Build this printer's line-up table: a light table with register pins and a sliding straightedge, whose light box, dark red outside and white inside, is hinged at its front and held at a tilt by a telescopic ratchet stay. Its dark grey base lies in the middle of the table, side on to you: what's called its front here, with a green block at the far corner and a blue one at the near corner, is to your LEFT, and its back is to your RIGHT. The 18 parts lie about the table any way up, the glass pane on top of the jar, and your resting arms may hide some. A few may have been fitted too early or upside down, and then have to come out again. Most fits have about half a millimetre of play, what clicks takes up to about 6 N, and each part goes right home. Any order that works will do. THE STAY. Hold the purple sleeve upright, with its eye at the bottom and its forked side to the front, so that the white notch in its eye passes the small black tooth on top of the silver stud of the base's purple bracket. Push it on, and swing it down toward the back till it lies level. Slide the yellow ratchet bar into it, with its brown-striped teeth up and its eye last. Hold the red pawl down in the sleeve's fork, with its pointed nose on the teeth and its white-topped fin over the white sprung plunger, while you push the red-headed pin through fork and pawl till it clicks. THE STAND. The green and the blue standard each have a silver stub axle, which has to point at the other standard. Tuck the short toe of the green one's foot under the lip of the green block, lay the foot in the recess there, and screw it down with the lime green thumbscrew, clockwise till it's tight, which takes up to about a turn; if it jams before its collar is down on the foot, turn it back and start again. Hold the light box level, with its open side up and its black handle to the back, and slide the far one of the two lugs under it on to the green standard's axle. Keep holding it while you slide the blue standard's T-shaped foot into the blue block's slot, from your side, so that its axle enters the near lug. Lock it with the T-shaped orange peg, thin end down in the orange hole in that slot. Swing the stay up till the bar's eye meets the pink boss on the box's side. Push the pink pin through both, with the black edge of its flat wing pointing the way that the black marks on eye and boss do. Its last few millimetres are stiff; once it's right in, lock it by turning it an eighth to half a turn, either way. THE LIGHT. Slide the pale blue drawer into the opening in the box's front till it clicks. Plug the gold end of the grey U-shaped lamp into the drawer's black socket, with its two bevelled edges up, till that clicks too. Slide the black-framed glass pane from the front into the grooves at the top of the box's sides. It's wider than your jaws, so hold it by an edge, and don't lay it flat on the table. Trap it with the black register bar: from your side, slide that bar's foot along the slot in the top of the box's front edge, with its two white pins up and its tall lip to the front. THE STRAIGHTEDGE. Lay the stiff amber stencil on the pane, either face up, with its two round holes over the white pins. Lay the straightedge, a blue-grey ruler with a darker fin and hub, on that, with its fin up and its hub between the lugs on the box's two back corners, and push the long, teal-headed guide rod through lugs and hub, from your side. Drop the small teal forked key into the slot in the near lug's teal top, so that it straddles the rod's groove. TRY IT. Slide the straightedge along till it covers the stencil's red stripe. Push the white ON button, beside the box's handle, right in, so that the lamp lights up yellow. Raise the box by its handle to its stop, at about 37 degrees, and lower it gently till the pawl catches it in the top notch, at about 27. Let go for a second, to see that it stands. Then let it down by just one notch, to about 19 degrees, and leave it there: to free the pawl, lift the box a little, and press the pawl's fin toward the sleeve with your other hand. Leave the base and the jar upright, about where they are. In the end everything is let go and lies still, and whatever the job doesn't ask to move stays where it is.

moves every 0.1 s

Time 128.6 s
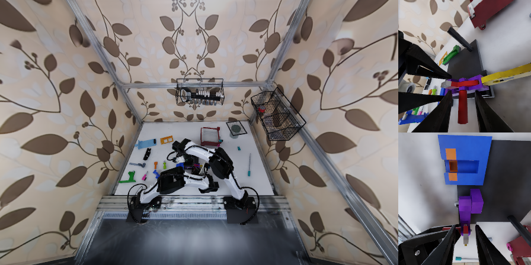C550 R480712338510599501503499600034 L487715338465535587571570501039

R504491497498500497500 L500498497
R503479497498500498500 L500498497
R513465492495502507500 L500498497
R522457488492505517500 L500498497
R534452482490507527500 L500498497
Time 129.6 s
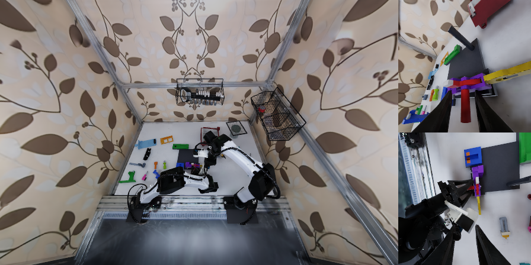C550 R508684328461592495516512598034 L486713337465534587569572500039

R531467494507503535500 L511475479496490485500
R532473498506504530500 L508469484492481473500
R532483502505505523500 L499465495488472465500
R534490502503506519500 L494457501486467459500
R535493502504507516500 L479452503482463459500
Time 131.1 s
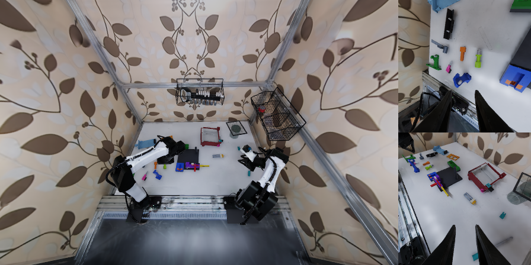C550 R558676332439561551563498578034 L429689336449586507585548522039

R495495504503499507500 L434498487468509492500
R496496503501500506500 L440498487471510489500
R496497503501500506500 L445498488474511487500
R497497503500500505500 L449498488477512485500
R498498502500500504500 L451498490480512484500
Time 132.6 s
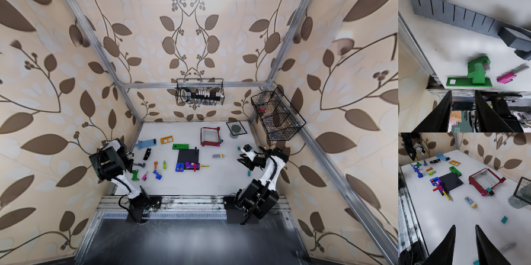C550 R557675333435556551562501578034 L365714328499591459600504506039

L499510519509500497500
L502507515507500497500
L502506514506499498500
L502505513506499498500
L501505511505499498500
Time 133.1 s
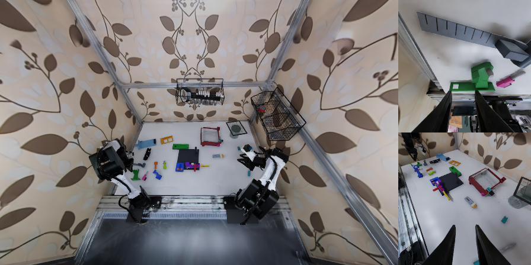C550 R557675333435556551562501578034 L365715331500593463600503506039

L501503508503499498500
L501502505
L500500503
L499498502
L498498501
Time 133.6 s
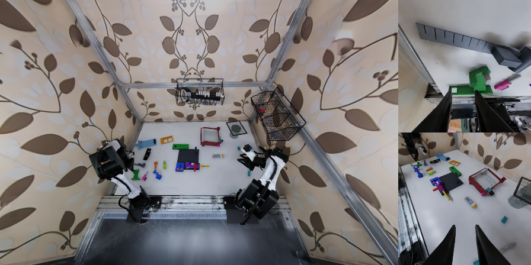C550 R557675333435556551562501578034 L366716332502594465600500507039

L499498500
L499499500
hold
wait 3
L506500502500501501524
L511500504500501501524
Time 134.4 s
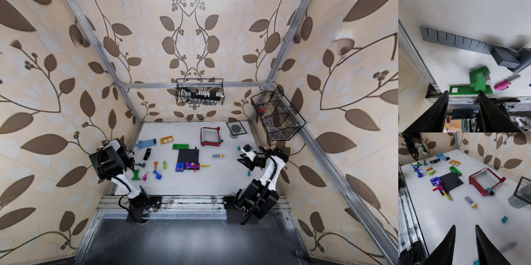C550 R557675333435556551562501578034 L366716333501594466600501506056

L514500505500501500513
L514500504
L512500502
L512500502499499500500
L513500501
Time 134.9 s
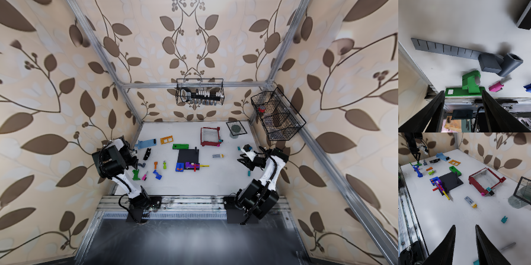C550 R557675333435556551562501578034 L370716336499594466600502503063

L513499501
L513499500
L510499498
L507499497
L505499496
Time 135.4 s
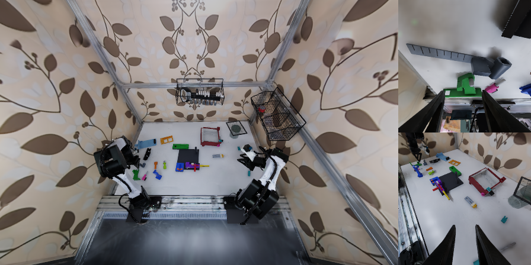C550 R557675333435556551562501578034 L372716337499594466600502503063

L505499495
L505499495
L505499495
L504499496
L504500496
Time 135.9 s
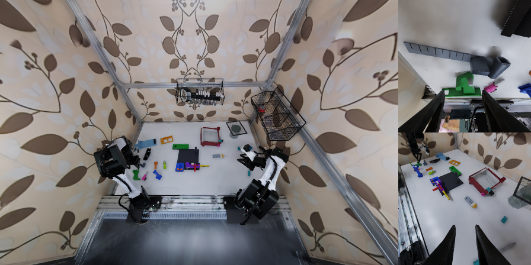C550 R557675333435556551562501578034 L373716337500594466600502505063

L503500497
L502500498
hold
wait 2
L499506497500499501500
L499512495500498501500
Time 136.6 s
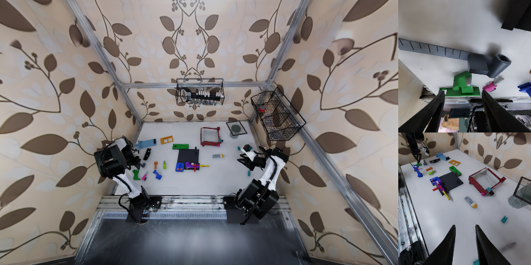C550 R557675333435556551562501578034 L374717335501593463600501505063

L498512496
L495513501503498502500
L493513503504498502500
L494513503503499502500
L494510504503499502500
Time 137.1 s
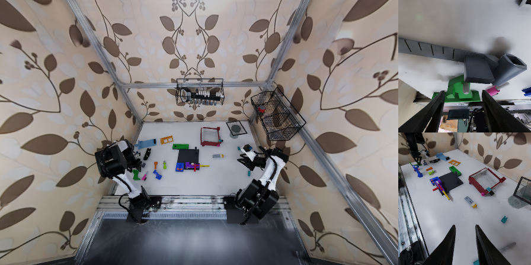C550 R557675333435556551562501578034 L375721333502593463600500506063

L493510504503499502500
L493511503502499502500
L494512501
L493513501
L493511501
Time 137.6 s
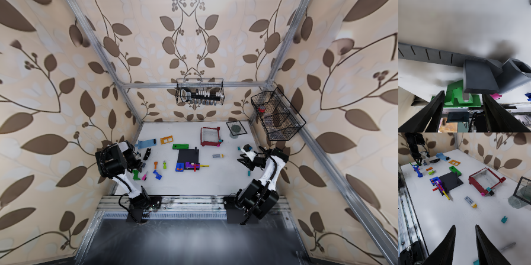C550 R557675333435556551562501578034 L375724332501593464600501506063

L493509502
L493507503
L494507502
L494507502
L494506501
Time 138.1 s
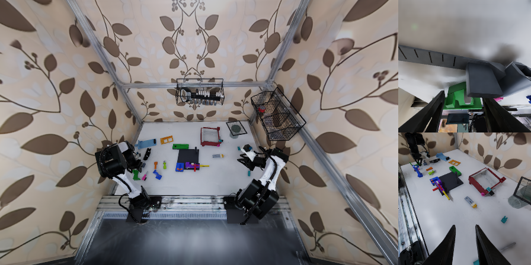C550 R557675333435556551562501578034 L375724333501594465600501506063

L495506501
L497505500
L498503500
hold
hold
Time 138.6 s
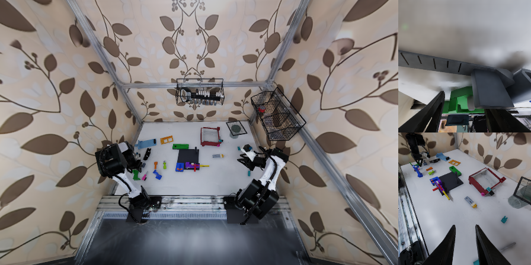C550 R557675333435556551562501578034 L374726333501594465600502507063

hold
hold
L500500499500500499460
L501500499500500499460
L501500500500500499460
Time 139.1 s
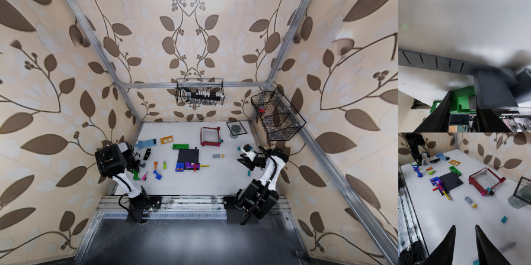C550 R557675333435556551562501578034 L373726333501594465600502507037

L502500500500500500464
L502500500500500500464
L502500500500500500464
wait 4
L501487499
L501474499
L510460506505503504490
L519448516510505509490
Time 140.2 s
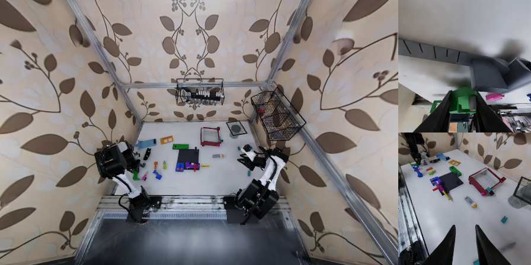C550 R557675333435556551562501578034 L375721333499594465600503505037

L534448529519509515490
L543455536524511519490
L548464538529509520490
L547470541533507519490
L547470549539505517490
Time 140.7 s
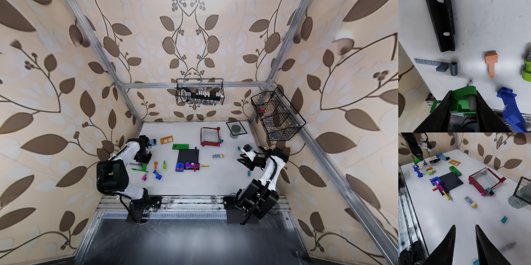C550 R557675333435556551562501578034 L396707344476597497596523487037

L549468556544504515490
L553467561549504510490
L557466565553504506490
L557466567554503499490
L558463569555502494490
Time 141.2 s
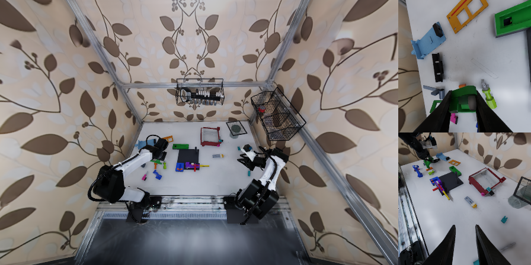C550 R557675333435556551562501578034 L420704360470584546591540486037

L553462565552501490490
L549462561548501487490
L543464554541500486490
L538465547537501485490
L536464542533501485490
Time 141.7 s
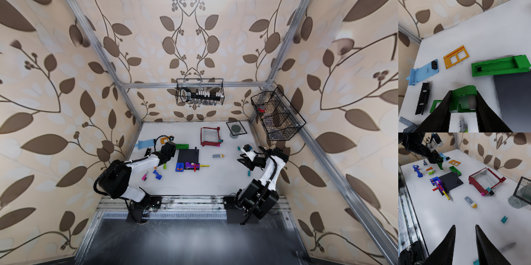C550 R557675333435556551562501578034 L437702375482562576594533496037

L534465537531502485490
L534465535529502485490
L533466533528503485490
L532467531527503484490
L532467530527503483490
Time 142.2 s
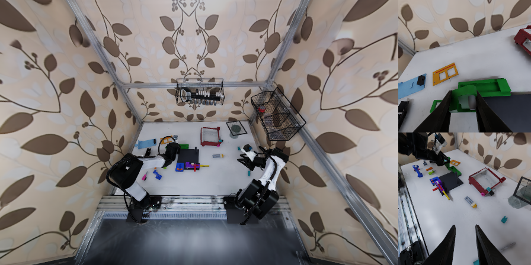C550 R557675333435556551562501578034 L447702384492546588597523497037

L529472526524503484490
L527475522522503485490
L520478516518503487490
L515480512516502489490
L511482509513502491490
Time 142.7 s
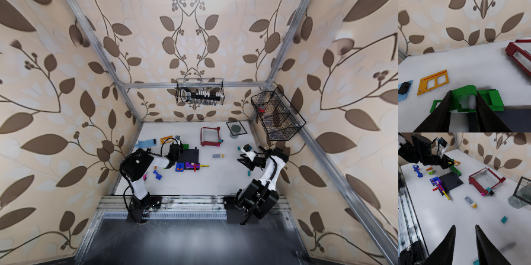C550 R557675333435556551562501578034 L452704388497536593599514497037

L510485509512501493490
L509484507510501494490
L508483506509501495490
L507483505508501496490
L507483505507501496490
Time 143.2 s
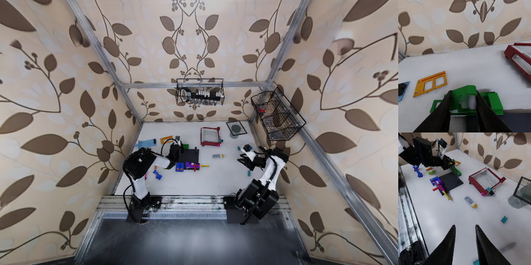C550 R557675333435556551562501578034 L453705389498533594599512498037

L507483505507501496490
L507483505507501496490
L506484505507501496490
L505486504506501496490
L504488504504500497490
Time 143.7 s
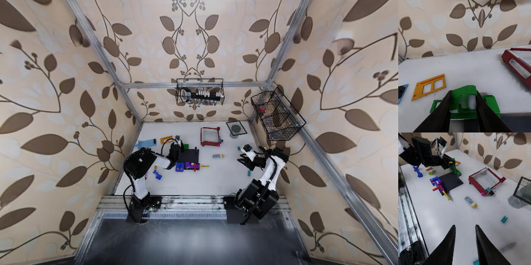C550 R557675333435556551562501578034 L454702390500529596599510497037

L503492503503500498490
L502495502
L501496502
L500498501
hold
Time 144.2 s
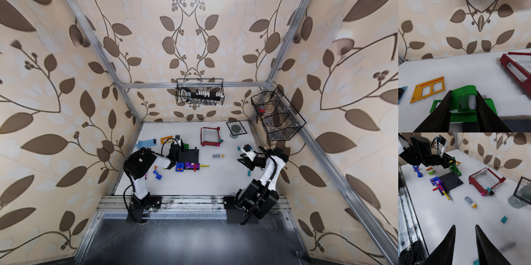C550 R557675333435556551562501578034 L455701390500526596600509497037

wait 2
L501503500
L501506500
L501507500
L500508499
L500507500
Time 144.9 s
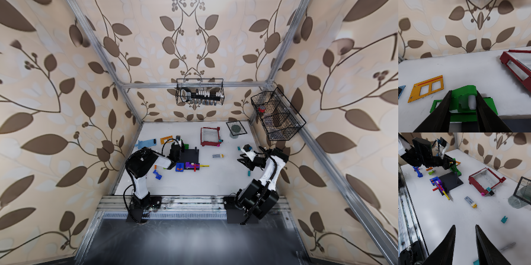C550 R557675333435556551562501578034 L456703390501527596600509497037

L499506500
L499504499
L499501499
hold
L498501499
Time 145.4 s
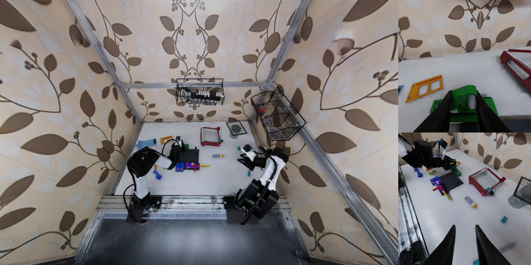C550 R557675333435556551562501578034 L456704390501527596600509497037

L498502499
L498502499
L498502499
L498502498
L499502498
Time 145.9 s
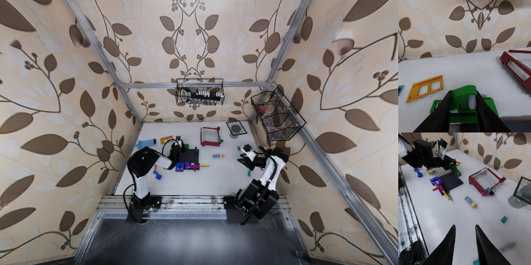C550 R557675333435556551562501578034 L456704391500526597600509497037

L499503498
L499503498
L499502499
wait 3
L500503499499500499490
L501505499
